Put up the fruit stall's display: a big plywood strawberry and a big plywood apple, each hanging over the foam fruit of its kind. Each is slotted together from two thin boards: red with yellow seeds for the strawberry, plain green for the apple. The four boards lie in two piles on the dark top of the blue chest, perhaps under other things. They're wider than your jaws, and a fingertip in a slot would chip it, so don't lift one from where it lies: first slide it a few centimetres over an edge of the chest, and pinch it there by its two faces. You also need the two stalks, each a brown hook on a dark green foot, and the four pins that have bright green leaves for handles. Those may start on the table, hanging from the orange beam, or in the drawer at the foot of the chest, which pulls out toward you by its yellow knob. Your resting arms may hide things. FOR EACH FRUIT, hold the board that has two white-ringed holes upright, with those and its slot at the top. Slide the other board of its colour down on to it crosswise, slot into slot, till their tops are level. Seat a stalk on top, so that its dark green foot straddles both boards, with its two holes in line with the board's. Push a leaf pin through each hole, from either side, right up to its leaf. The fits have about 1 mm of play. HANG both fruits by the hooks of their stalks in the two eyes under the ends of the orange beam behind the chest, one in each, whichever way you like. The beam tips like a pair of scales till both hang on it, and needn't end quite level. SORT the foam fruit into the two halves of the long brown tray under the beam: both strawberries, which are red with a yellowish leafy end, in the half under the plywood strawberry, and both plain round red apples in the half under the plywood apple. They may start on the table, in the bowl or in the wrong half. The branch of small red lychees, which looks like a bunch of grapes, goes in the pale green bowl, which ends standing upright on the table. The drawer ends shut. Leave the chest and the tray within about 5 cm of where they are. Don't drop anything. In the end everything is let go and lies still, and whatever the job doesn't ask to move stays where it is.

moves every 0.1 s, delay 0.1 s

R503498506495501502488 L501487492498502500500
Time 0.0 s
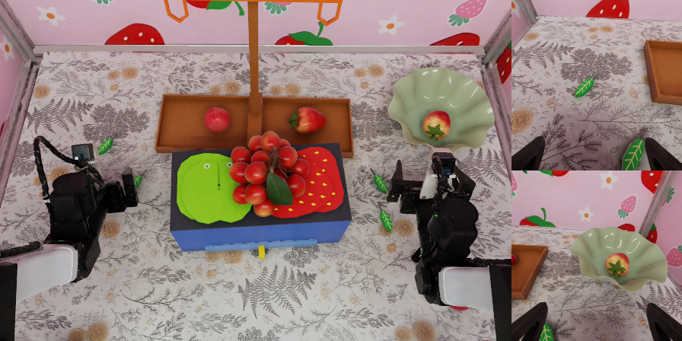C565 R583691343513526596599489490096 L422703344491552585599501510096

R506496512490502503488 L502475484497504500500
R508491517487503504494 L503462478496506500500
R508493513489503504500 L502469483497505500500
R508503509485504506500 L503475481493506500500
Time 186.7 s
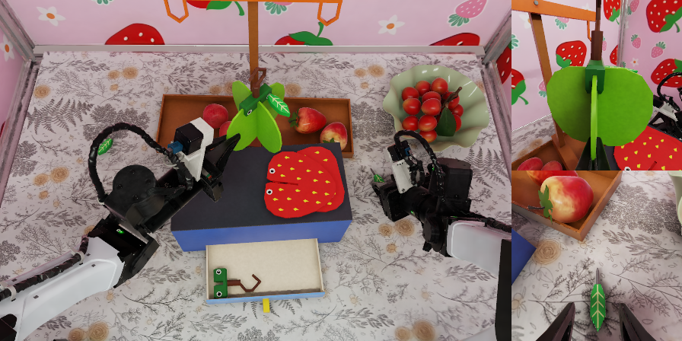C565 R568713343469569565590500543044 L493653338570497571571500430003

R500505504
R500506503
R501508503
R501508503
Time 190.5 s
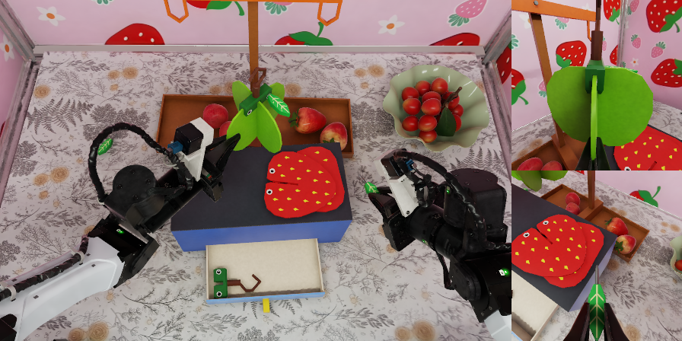C565 R549666317456563564581497558015 L493653338570497571571500430003

R484452455494500499490
R481452460494500499490
R479452466495501498490
R478460486496502498490
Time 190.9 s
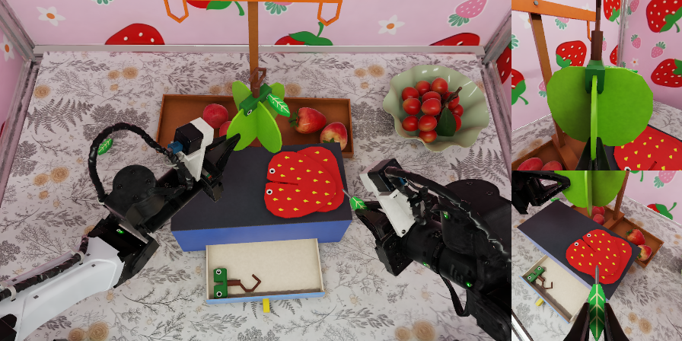C565 R537646302448563558574499567015 L493653338570497571571500430003

R479473505496503497490
R481483518497504497490
R479487524498503498490
R477484527501501500490
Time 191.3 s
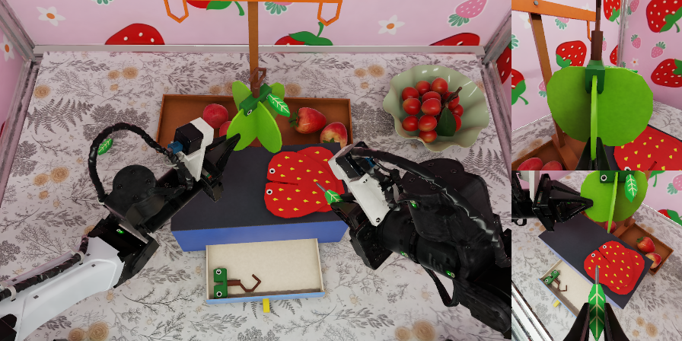C565 R528642305450568553573500569015 L493653338570497571571500430003

R477482530503500502490
R484481522504500503490
R482480525505499503490
R480479526506498503490
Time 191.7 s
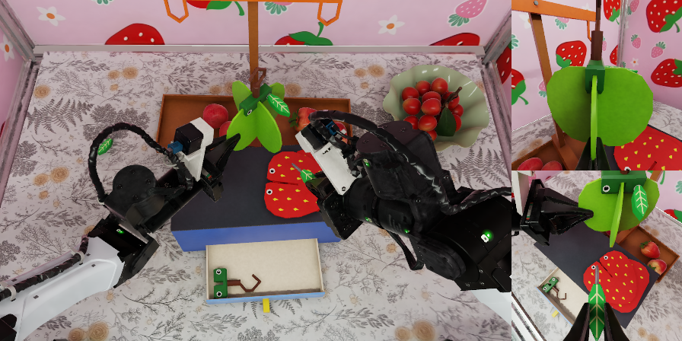C565 R521643313452572550572500569015 L493653338570497571571500430003

R478479529506498503490
R481483526505498503490
R488482517505498503490
R491482514506499504490
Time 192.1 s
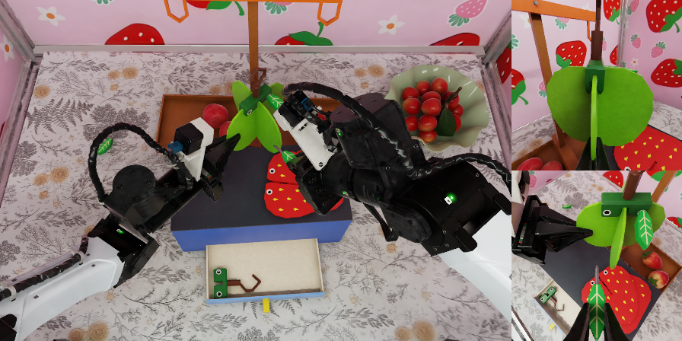C565 R514643322451572549571500571015 L493653338570497571571500430003

R492483512506499504490
R492485513505500503490
R493486513505500503490
R493486512505500503490
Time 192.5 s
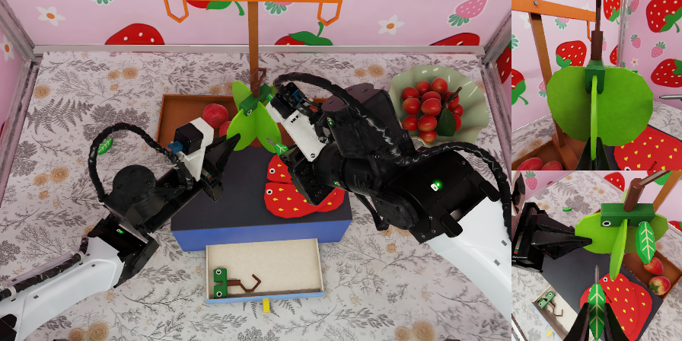C565 R512644324450572549570500572015 L493653338570497571571500430003

R494485511505500503490
R494484511505500503490
R494484512505500503490
R496484509505500503490
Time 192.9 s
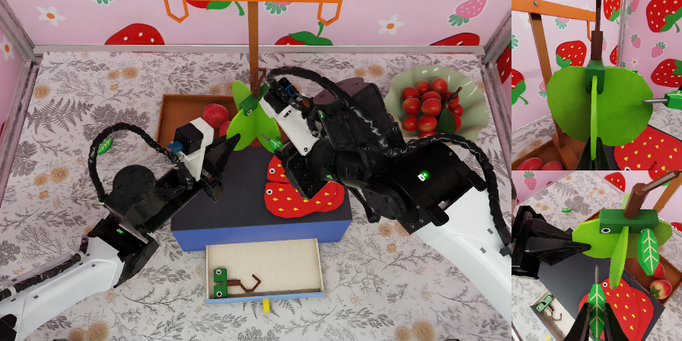C565 R510644327450572548570500572015 L493653338570497571571500430003

R498483506505500503490
R499482504505500503490
R499482504505501503490
R499482504505501503490
R499482504505501503490
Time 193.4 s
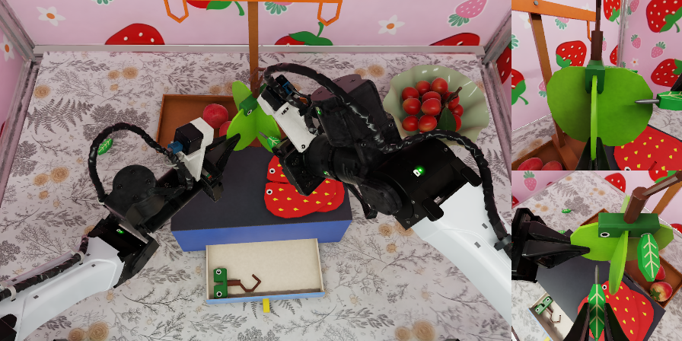C565 R510644327449571548569500572015 L493653338570497571571500430003

R500485503505501502490
R501490502503501501490
R501494501
R501495500
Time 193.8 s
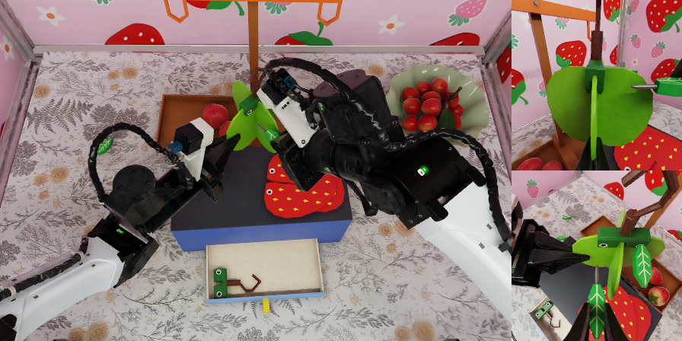C565 R509641328447568551569500572015 L493653338570497571571500430003

R502498499
R502501499
R502501499
R501501498
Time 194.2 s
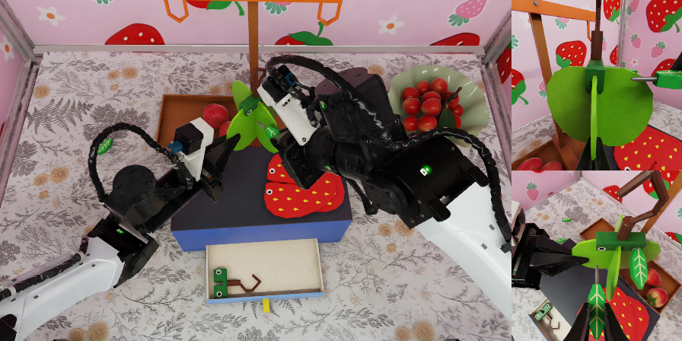C565 R509640329448568552570499572015 L493653338570497571571500430003

R501501498
R501501498
R501501499
R501501498
R501502498
R501502498
R501502499
R500503499
R500504500
R500503500
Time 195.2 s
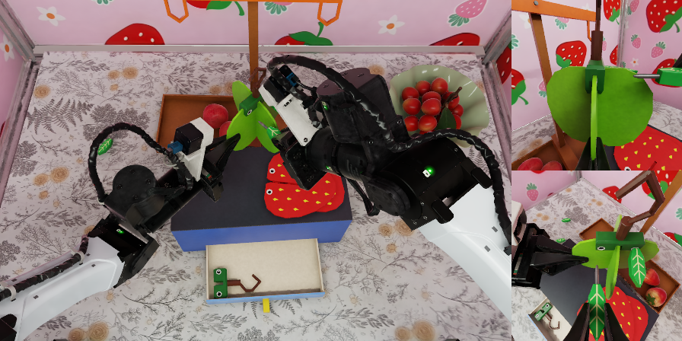C565 R510639328448568552570499572015 L493653338570497571571500430003

R500503500
R499503500
R497504504499501500490
R495504507499502500490
R494505509499503500490
R494504509499503501490
R493502510499504502490
R492498510500504502490
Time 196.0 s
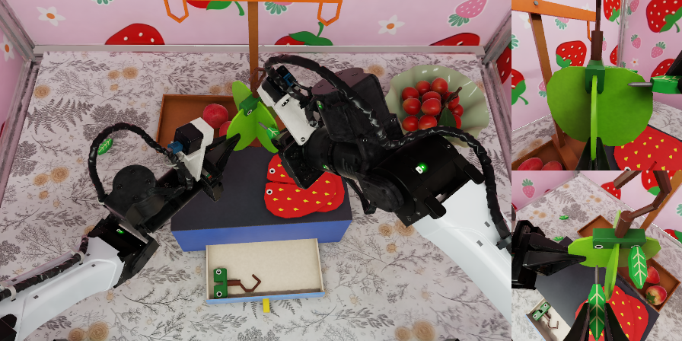C565 R510642330450569552571499570015 L493653338570497571571500430003

R490498512500504503490
R489496512501504503490
R491495510501503503490
R492492508502502503490
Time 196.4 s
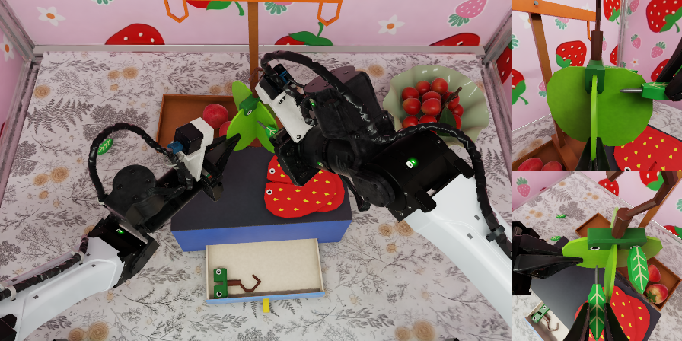C565 R509644331452571552573500568015 L493653338570497571571500430003

R492491507502502504490
R493492506502502503490
R493492506502502503490
R494493506502501503490
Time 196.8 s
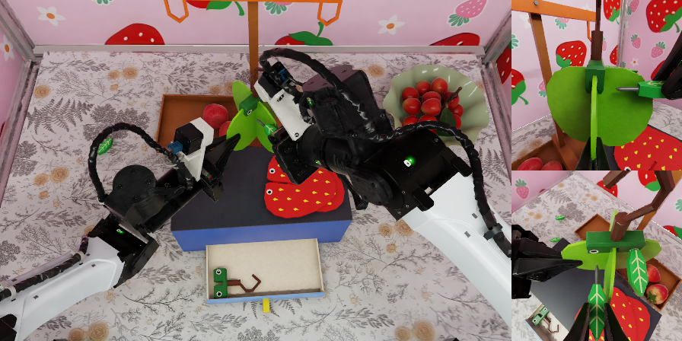C565 R508642332452570553574500568015 L493653338570497571571500430003

R496496504
R498498502
hold
hold
